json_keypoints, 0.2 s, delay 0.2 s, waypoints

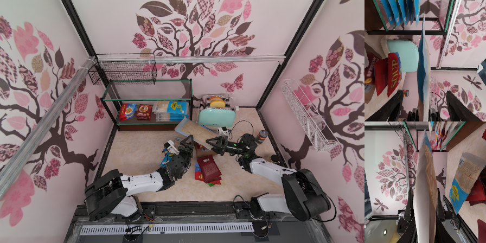R 273 -73 229, 25 97 0, 0 0 -100, 24. L 284 17 232, 92 -39 -1, 1 0 100, 65. Camera -123 61 883, 64 0 -77, -2 -100 -1
{"right": {"points": [242.8, -189.5, 229.2, 273.1, -73.4, 251.5, 273.2, -73.4, 207.1]}, "left": {"points": [173.3, 63.8, 232.9, 284.1, 16.9, 274.7, 283.4, 16.7, 189.5]}}

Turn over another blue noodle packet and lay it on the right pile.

{"right": {"points": [242.8, -189.5, 229.2, 273.1, -73.4, 250.1, 273.2, -73.4, 208.4]}, "left": {"points": [187.4, 50.1, 231.2, 298.5, 3.8, 272.9, 297.5, 3.4, 187.3]}}
